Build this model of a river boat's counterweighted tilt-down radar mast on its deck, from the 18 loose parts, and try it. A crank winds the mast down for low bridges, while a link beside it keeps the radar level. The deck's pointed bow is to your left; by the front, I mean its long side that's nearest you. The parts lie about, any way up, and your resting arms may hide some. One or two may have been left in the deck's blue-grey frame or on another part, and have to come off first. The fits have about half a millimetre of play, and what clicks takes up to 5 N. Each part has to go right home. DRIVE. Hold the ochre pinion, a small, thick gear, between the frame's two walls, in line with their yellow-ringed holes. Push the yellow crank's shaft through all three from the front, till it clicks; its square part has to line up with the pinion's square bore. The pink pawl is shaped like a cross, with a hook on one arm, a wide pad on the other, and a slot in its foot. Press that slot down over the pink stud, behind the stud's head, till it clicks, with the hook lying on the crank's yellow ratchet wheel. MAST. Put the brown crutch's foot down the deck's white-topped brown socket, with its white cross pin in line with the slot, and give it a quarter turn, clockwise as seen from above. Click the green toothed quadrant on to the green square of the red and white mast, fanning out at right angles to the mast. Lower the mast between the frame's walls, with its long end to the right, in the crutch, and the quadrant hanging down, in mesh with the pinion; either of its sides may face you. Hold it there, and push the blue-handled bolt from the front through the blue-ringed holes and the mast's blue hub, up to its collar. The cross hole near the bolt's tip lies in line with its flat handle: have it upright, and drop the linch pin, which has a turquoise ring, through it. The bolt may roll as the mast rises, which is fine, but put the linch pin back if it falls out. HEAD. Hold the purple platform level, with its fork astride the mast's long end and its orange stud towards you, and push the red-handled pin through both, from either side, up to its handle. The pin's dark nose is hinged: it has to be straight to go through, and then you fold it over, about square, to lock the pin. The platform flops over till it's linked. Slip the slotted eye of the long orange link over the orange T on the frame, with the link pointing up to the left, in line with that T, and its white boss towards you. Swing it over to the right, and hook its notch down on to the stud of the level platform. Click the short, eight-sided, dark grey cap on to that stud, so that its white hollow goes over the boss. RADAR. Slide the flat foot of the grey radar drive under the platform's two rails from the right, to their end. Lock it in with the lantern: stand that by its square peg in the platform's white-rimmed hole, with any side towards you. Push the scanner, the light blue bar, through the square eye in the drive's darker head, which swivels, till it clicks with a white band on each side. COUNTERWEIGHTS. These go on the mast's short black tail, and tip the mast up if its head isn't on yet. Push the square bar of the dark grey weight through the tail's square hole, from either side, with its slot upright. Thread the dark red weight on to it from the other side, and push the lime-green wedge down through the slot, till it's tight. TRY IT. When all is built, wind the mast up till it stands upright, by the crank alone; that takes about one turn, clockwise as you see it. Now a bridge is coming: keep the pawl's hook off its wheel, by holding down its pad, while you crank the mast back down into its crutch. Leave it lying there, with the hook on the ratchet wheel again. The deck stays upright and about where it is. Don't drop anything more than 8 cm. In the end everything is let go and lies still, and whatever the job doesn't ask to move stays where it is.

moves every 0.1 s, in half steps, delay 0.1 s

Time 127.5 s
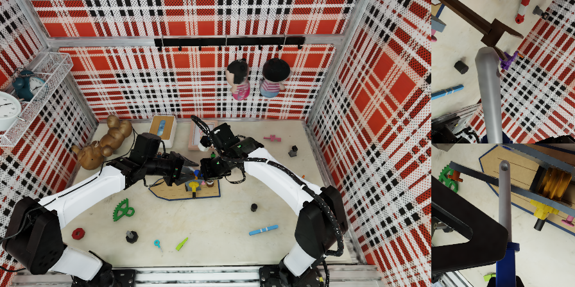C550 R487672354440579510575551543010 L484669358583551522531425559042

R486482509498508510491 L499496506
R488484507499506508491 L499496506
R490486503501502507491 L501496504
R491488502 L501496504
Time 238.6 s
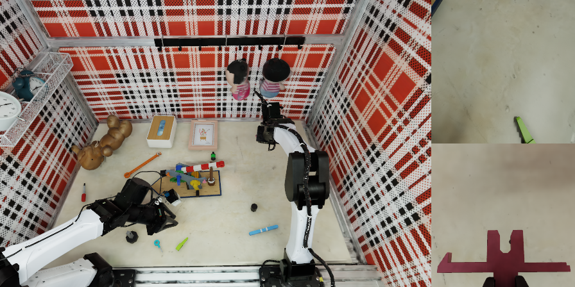C550 R555692414501586551599507487015 L467696324570570513541476412024

R386438335473490564490 L587456555464418428500
R385444330468490565490 L596440569478424427500
R387448329463490565490 L603418568502440428500
R388450328458492566490 L605402566519452429500
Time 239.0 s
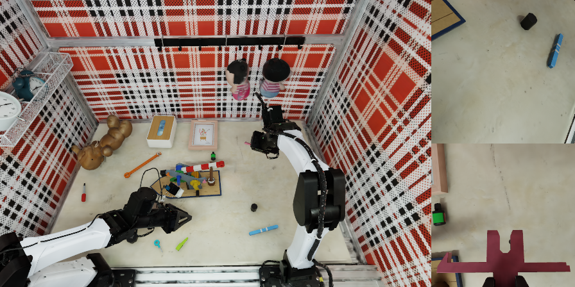C550 R537681390470586541593537491015 L482694330580551532559446440024

R393450331454492564490 L599386553536462431500
R399452334451492564490 L594378544545468432500
R404448341447492562490 L581374534546470436500
R407446344443490560490 L567370528543470436500
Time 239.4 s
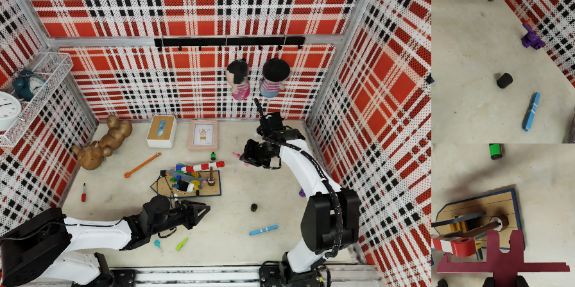C550 R524674372447580527581557487015 L496687334584529546554441439024

R414442356441490557490 L540384524534474443500
R422440365441490554490 L521406519524478454500
R439450389447492546490 L503434513514484467500
R451458410454494536490 L499456506509490480500
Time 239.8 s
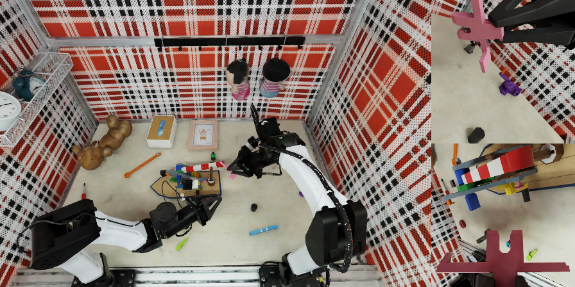C550 R510666353425566506563573474015 L504674338581502558548440436024

R470470436466496525490 L499474498504496486500
R482480453477496516490 L502486496504498492500
R492486462485498510490 L502490493502500493500
R495490465488498507490 L502490493502500493500
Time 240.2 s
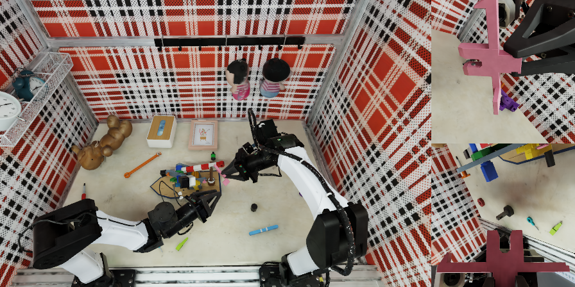C550 R507663349420560499557575468015 L504671338580498561547439436024

R496492467489498506490 L503494495
R494492468489496506490
R495494473493498504490
R497496481494498502490
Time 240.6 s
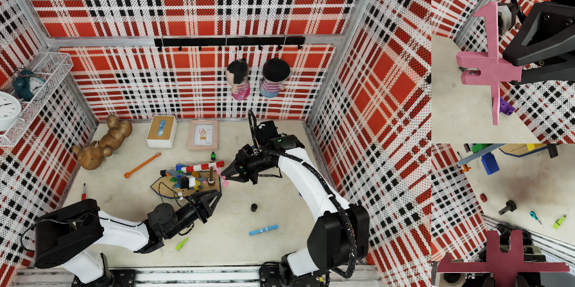C550 R506662347419558496556575466015 L504670338580496560545438436024

R500500490
L499504498
L499504498
L499504498
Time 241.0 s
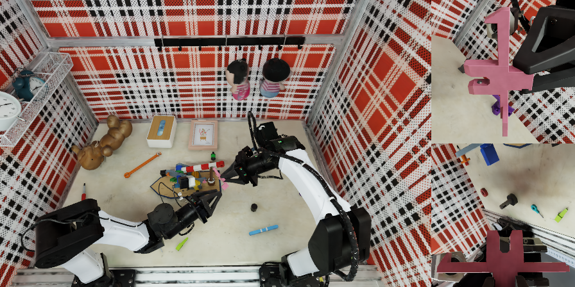C550 R506662345419558495556575464015 L504670338580495560545438436023

L499504498
L499504498
L499504498
L499504498
L499504498
L500504500
L500504500
L500504500
L500504500
L500504500
L500504500
hold
L505502506
L512500514
L519500520501500502500
L528492524
L529486525
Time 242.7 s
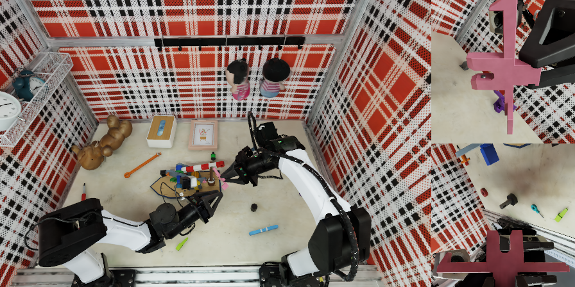C550 R506662345419558495556575464015 L506672338580497560546439436023

L526486525
L522488523
L521492522
L517490520
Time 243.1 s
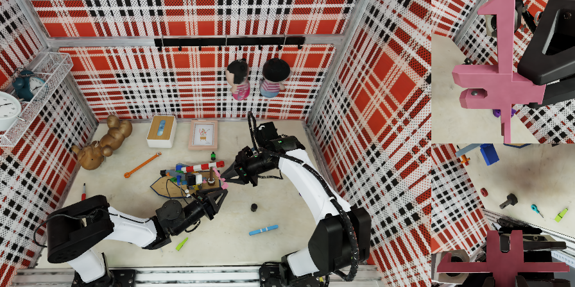C550 R506662345419558495556575464015 L509671340580497560546438436023

L515490518
L510490515
L507490512
L505490512
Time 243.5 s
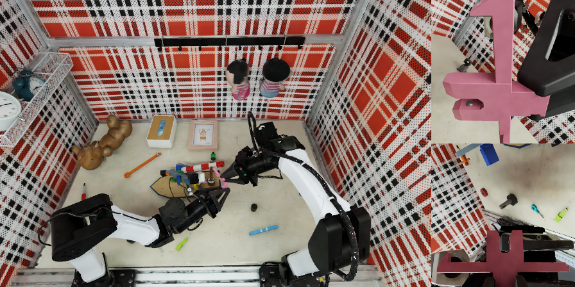C550 R506662345419558495556575464015 L511671342580497560546439436023

L505490512
L505492509
L504496505
hold
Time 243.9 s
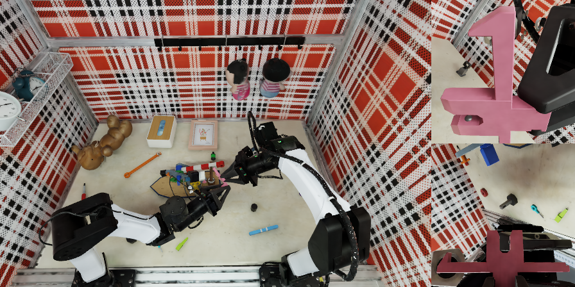C550 R506662345419558495556575464015 L512670343580496560545438436023

hold
hold
hold
L498498501501500502477
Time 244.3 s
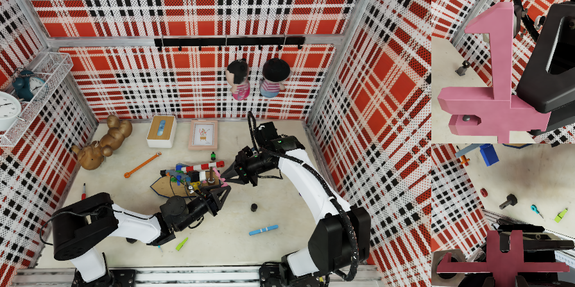C550 R506662345419558495556575464015 L512670343580496560545439435023

L498498501501500502477
L498498501500500500492
hold
hold
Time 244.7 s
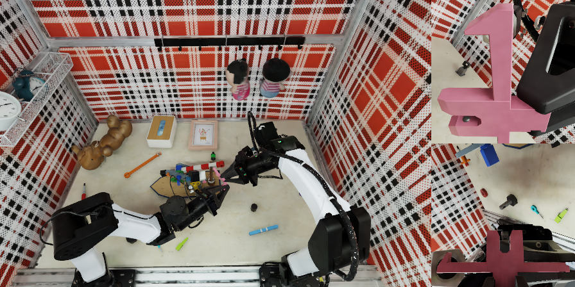C550 R506662345419558495556575465015 L512670343580496560545439435005

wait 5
R500500500500500500522
R500500500500500500522
R500500500500500500518
L499492498
L499490498
